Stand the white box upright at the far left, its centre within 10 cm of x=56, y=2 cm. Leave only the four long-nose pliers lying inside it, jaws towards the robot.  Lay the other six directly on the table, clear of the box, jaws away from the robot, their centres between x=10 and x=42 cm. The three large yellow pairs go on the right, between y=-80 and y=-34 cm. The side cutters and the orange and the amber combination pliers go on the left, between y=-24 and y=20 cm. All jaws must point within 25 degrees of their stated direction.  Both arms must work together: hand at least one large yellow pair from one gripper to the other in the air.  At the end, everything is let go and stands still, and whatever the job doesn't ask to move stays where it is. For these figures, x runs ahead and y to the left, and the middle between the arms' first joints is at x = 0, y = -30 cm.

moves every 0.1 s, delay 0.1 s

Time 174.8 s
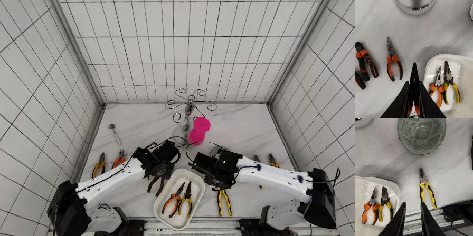C549 R539688327510596528597497477026 L483690338512593534592502462017

R526502512501489501500 L513505483501496506490
R535503513500490500500 L520504480501497506490
R533500511500490501500 L524502478502498506490
R528501509500489502500 L523502479503497506490
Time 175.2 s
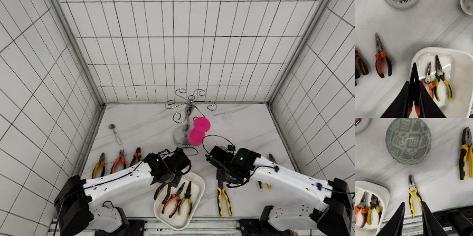C549 R550687331508595530598497482029 L491691331511594533591504459017

R526503508499488501500 L523502479503497506490
R515504506499490502500 L512503487503495506490
R512503507500490502506 L511507488503495506490
R514503508500490503506 L513512486503496507490
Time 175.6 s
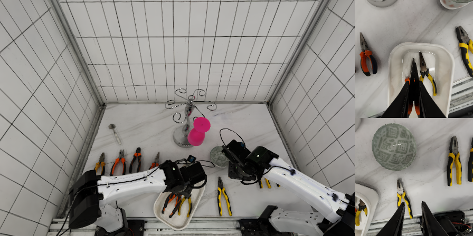C549 R561686333507595529599496488031 L502692324511594532590505456017

R518503509500491503500 L516514485504497507490
R520501510501491503500 L510524489503498506490
R516502510501490503500 L501529498504496504490
R514502510501490503500 L495531504504495503490
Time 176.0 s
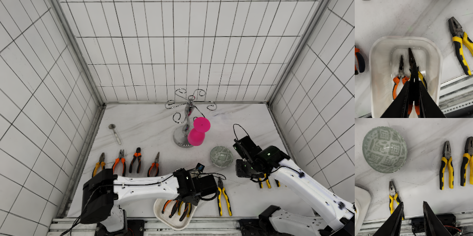C549 R569686336506596529600496491035 L509697317509594532589507455017

R505503508501491503500 L491526505504496504490
R502502507501491503505 L491523505504497504490
R501502507502492503505 L492520505504497504490
R503502508502494504500 L491522505504497505490
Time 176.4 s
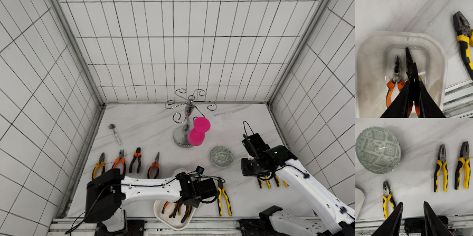C549 R574686337505596528600496496038 L510703318509594533590506456017

R502502508502495504500 L489522505504497505490
R500502508502495504500 L488520505503497505490
R499502507502495503500 L488517505503498505490
R499502507503495503500 L488516505503498505490
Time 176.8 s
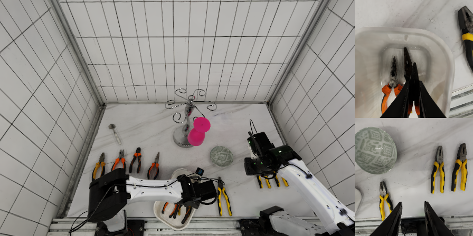C549 R577686338504596528600496498039 L510707318509594533590506457017

R500502508503496503500 L488517504503498506490
R499502508503496504500 L487517503503498506490
R497502507503497504500 L487514503503498506490
R495502506503497504500 L486511503503498506490
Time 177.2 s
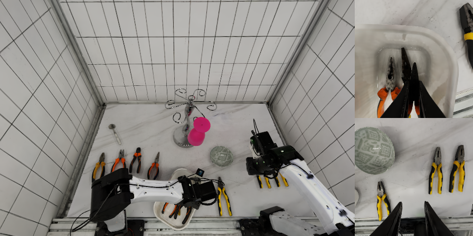C549 R579686338504596528600496500039 L511710318510594533590506457017

R494502506503497504500 L486509504503498506490
R494501506503498503500 L485509504503498506490
R494502507502498503500 L485509504503498507490
R495501506502499503500 L485509503503498507490
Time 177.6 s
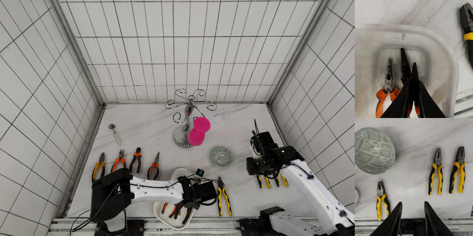C549 R579686339503596529600497501039 L511710318510594533590506457017

R496501504 L487507503503498506490
R498501502 L489505502502498504490
L493502501501499503490
L496501500
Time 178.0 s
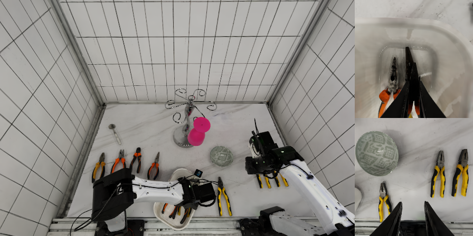C549 R578686340500595530600499502039 L508712319506593536590510458017

hold
hold
hold
hold
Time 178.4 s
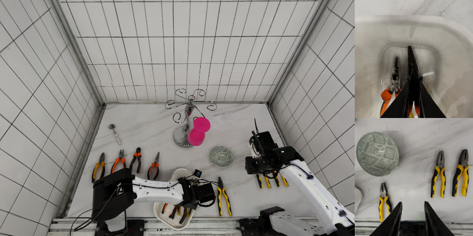C549 R577686340500595531600499502039 L507712319504593536590512459017

hold
L501499500500500499514
L501499500500500499510
L501499500500500499508
L502500498
L503500498
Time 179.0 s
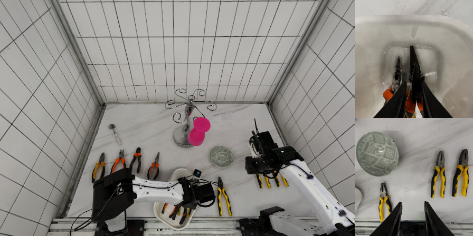C549 R577686340500595530600499502039 L506712319503593537590513459027

L502500499
L500478494
L498457489
L489439495499498498500
L479432503499497498500
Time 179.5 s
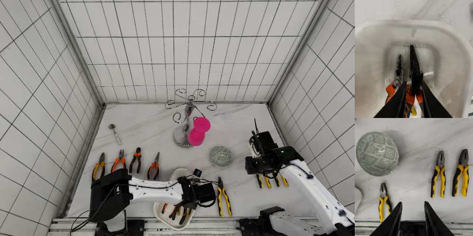C549 R577686340500595530600499502039 L507706318505593537590511459027

L465455515498494500500
L457479524497492502500
L457496529496492503500
L470502518497496504500
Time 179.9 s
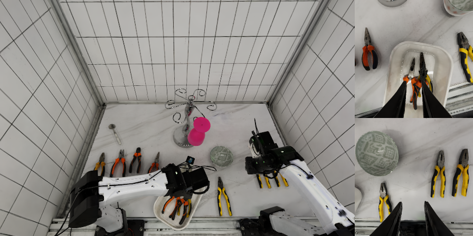C549 R578686340500595530600499502039 L500691324507593537594505468027

L475503517497498502505
L476503521498498500505
L472503527498496499500
L473503531499496497500
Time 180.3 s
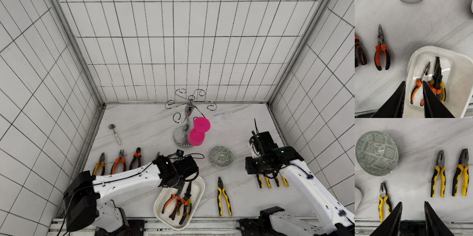C549 R578686340500595530600499502039 L490692331502594534597507476031

L477505531499497496500
L479506528499498496500
L481508529500500497500
L482510530500501497500
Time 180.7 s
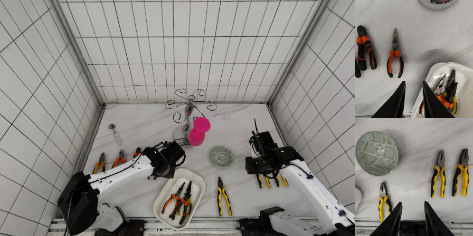C549 R578686340500595530600499502039 L480695341501595532599504485031

L484511529500502497500
L484515530500501498505
L485519531500501498505
L486519529
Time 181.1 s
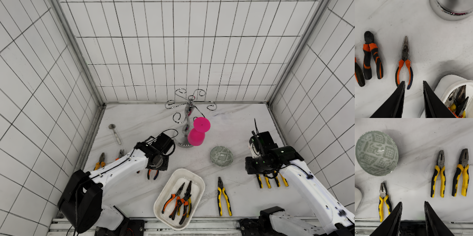C549 R578686340500595530600499502039 L472698350501595532600502490034

L488522529500502498500
L492523526501502498500
L495523523501502498500
L499522517501503498500
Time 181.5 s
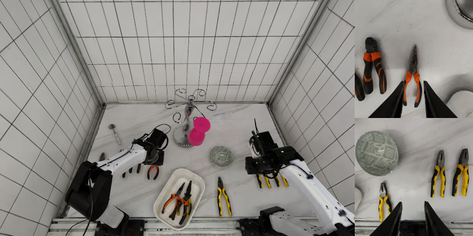C549 R578686340500595530600499502039 L467705358501595530600501493035

L503519514502503498500
L504517511502503498500
L503515509502503499500
L502512508502503499500
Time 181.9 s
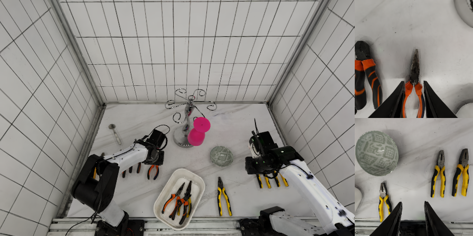C549 R578686340500595530600499502039 L467711361502595530600500493035

L501511507
L501511506
L501512506
L501512506
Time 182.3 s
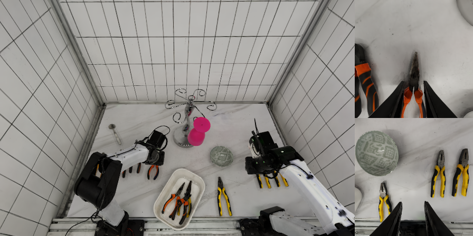C549 R578686340500595530600499502039 L467714363503595531600500492035

L500510505
L500506503
L500504502
L500503502
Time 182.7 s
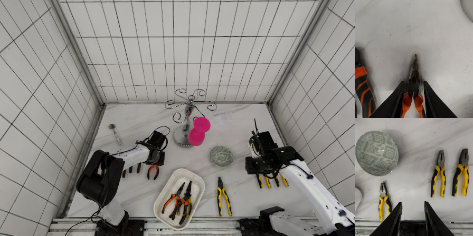C549 R578686340500595530600499502039 L467716364503595532600500492035

L500504501
L500504501
L499504500
L499502500
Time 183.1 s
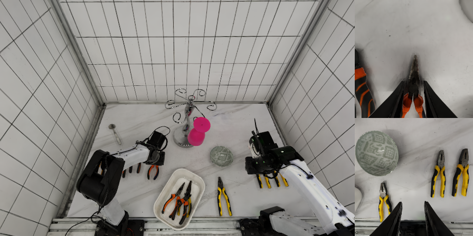C549 R578686340500595530600499502039 L467716364504595532600499491035

hold
hold
hold
L501500501
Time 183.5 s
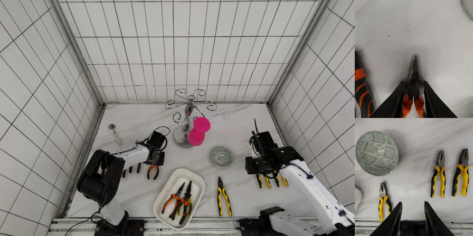C549 R578686340500595530600499502039 L467717364504595532599499490035

L501499503
L501499503499499500465
L501498503500499500465
L501498503500499500482
L501498502500499500482
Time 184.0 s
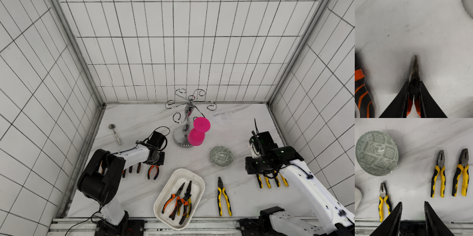C549 R578686340500595530600499502039 L467717364504595531599499490019

L501497502500499500482
L500492501
L499487500
L499479499
L499470499
L502454491
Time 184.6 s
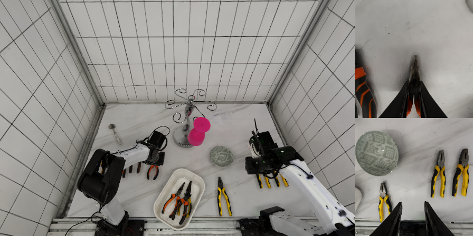C549 R578686340500595530600499502039 L466716363503596529599500490019

L504440483503500498490
L510436473503500498490
L515441464502501499490
L520460458500504500490
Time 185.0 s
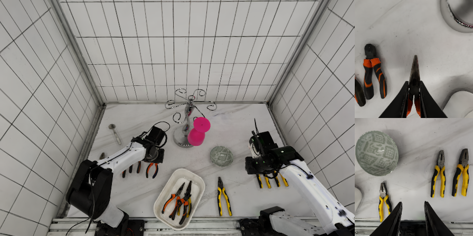C549 R578686340500595530600499502039 L469701359505595531599498488019

L520475457499505502490
L516484464500505502490
L518488467501505501490
L519489469503505500490
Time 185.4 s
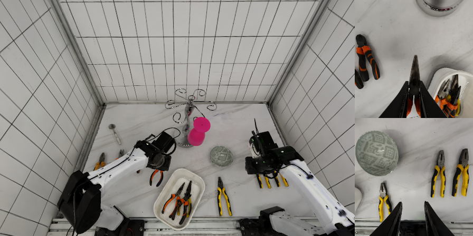C549 R578686340500595530600499502039 L477694346508596528598499479019

L518491471503505500490
L518493470503505500490
L517494471503505500490
L516494473503505500490
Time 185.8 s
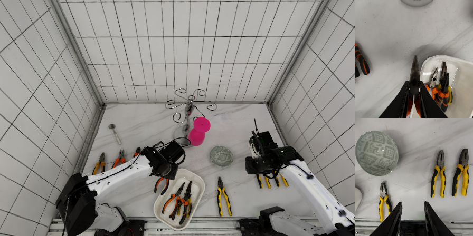C549 R578686340500595530600499502039 L486693337511595528595499469019

L508494483503502500490
L505493487503500500490
L505493488503500500490
L506493488503501500490
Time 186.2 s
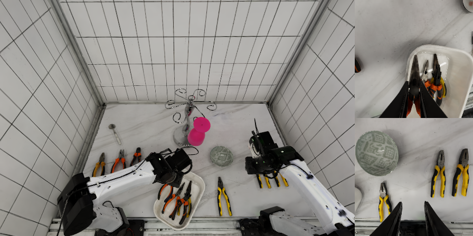C549 R578686340500595530600499502039 L491693330512596527593499463019

L507493489503501499490
L505493493504500499490
L504493495504500499490
L504493495503500499490
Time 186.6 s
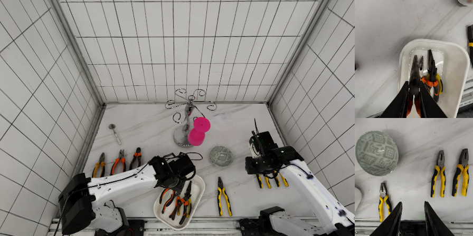C549 R578686340500595530600499502039 L494693326513596526591499459019

L504493495503500499490
L505493495503500499490
L504493497503499499490
L502493499503499500490
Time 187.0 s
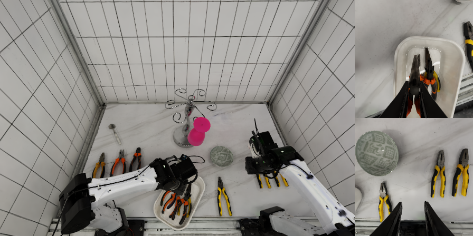C549 R578686340500595530600499502039 L495693324514596526591499458019

L500493502503498500490
L500492502503498500490
L501491503504498499490
L501491503504499499490
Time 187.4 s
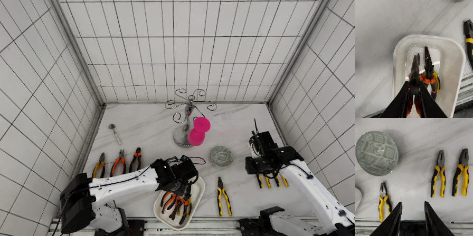C549 R578686340500595530600499502039 L495694323513596526591499458019

L501492503503499499490
L500494502
L500495501
L500497500
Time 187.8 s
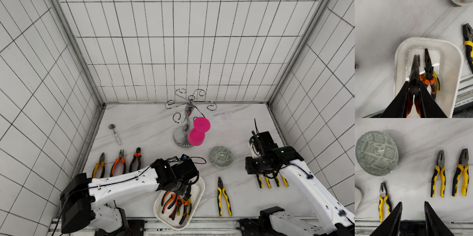C549 R578686340500595530600499502039 L496692324512595529591500459019

L500498500
L500498500
hold
hold
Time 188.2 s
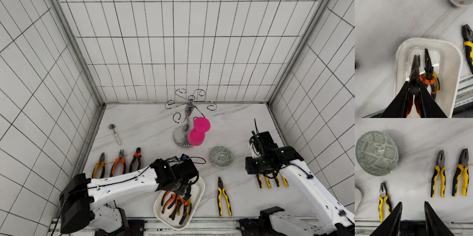C549 R578686340500595530600499502039 L496692324513595529591500459019

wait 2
L501513501495500499490
L501526502490500498490
L502535502487500498490
L501541500486501499490
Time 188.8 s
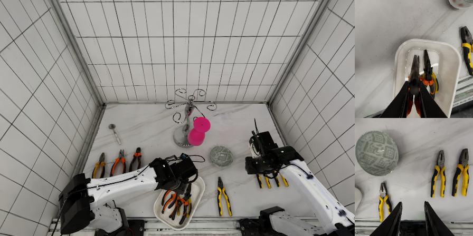C549 R578686340500595530600499502039 L496693325515595527592497461019

L503537496486503499490
L504526495490504498490
L504522496491503498490
L502522496492503498490
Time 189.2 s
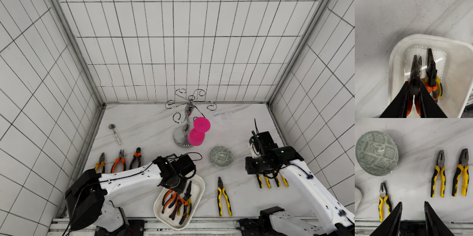C549 R578686340500595530600499502039 L496701326515597517592493462019

L500523496491502499490
L499523495491502500490
L500521495492503500490
L500521495492503500490
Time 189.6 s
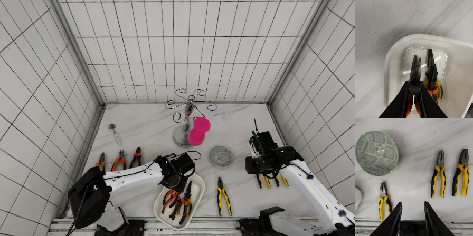C549 R578686340500595530600499502039 L496704326517598513592489462019

L498521495492502500490
L498519495493502500490
L497516494494502500490
L498514493495502501490
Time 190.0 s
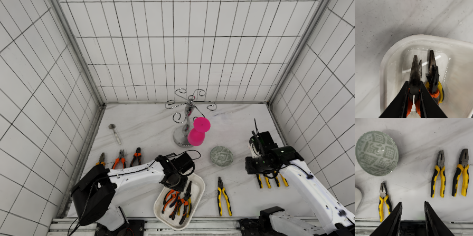C549 R578686340500595530600499502039 L497707327517598510592488462019

L497513493495502501490
L497513494495502501490
L497513493495502501490
L497511494496501501490
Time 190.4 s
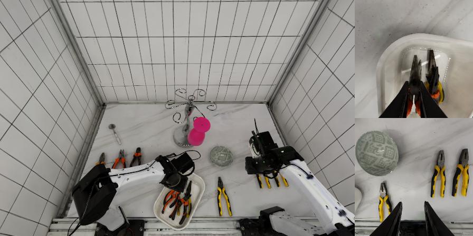C549 R578686340500595530600499502039 L497708327518598509591487462019

L498506496
hold
hold
hold
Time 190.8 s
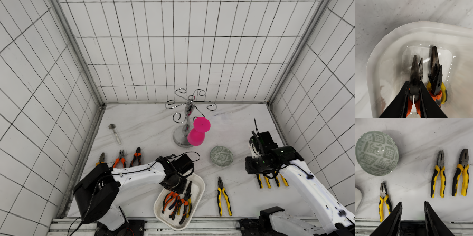C549 R578686340500595530600499502039 L496710325517598506591486461019

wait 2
L499500500500500501514
L499500500500500501510
L499500500500500501508
hold
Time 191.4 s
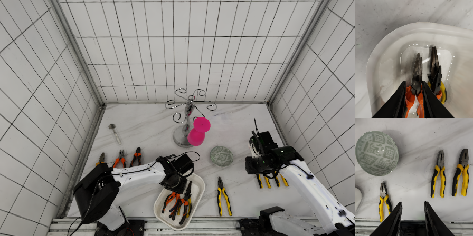C549 R578686340500595530600499502039 L496710325518598506591486461029

hold
hold
L498478499
L497455497
L503449500500506499500
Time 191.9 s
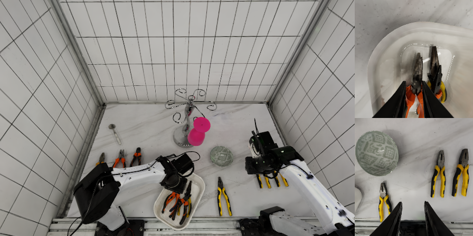C549 R578686340500595530600499502039 L496709325516599505591487461029

L507454501501512498500
L505475498499520501500
L503489497499525503500
L505497498498528503500
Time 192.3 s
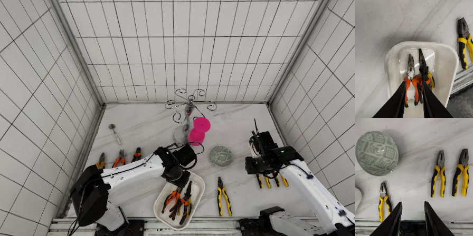C549 R578686340500595530600499502039 L499696327519598505586486451029

L509498501499529501500
L513496503500530500500
L515495504500530499500
L515495503500530499500
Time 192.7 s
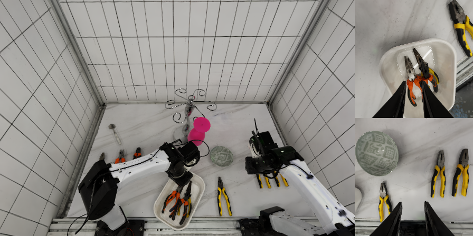C549 R578686340500595530600499502039 L502696328517599499570487430029

L514496503500530499500
L514497502500531499504
L514497503500531499500
L514497502499531499500
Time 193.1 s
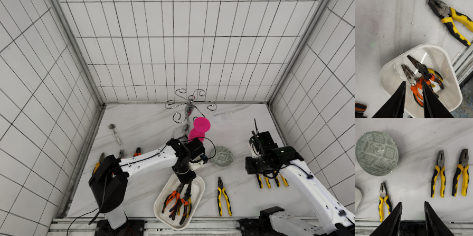C549 R578686340500595530600499502040 L507696330516599494547487413030

L514497502499531499500
L513497501499531499500
L513497501499531499500
L513497500499531499500
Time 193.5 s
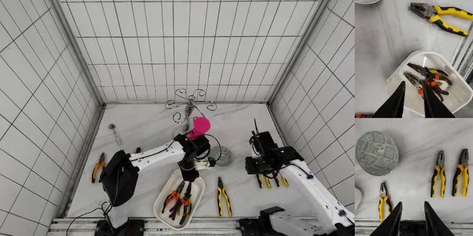C549 R578686340500595530600499502040 L511696333514599490520488403031

L513497499498531499500
L513497498498531499500
L513498498498531500500
L512498498498531500505
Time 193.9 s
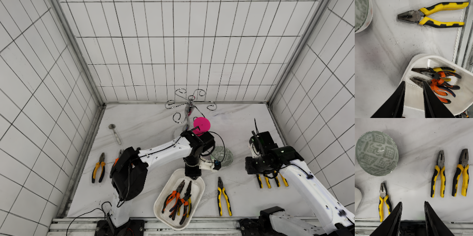C549 R578686340500595530600499502040 L516696335511599487492488401031

L513498497498531500505
L511499495498531501500
L510500495498532501500
L508507493496528503500
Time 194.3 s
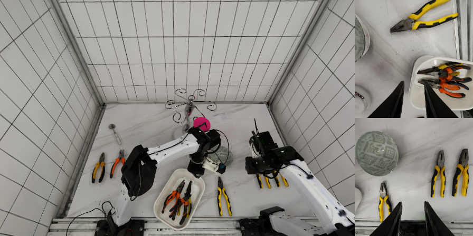C549 R578686340500595530600499502040 L520696337507599485465489407036

L506514492495524505500
L501519490495516505500
L498519488496510505500
L496516488497506504500
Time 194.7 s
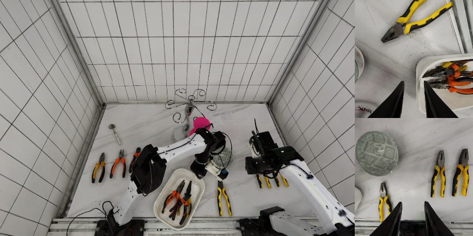C549 R578686340500595530600499502040 L523700337501598481447485417036

L497514490498504503500
L498515491498503502500
L500514493
L500514493
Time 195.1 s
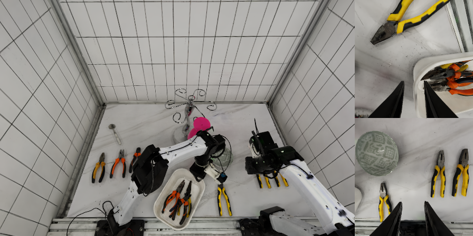C549 R578686340500595530600499502040 L522704335499598479445482419036

L501513493
L500514493
L501511494
L501508494
